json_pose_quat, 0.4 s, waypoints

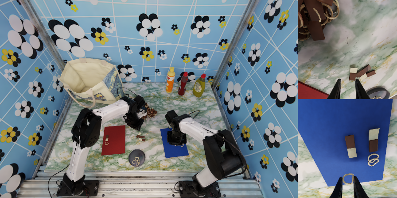R 226 -203 50, -2 0 -100, -7 -100 1, 16. L 325 23 47, -9 -16 -98, -53 -83 19, 24. Camera -120 -60 886, 63 1 -77, 1 -100 -1
{"right": {"position": [0.226, -0.203, 0.050], "rotation": [0.002, 0.999, -0.034, -0.008], "gripper": 0.016}, "left": {"position": [0.325, 0.023, 0.047], "rotation": [0.092, 0.956, -0.279, -0.020], "gripper": 0.024}}

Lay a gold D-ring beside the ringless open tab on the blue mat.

{"right": {"position": [0.232, -0.217, 0.025], "rotation": [-0.003, 0.998, 0.066, -0.003], "gripper": 0.011}, "left": {"position": [0.316, 0.014, 0.039], "rotation": [0.105, 0.942, -0.317, -0.043], "gripper": 0.023}}
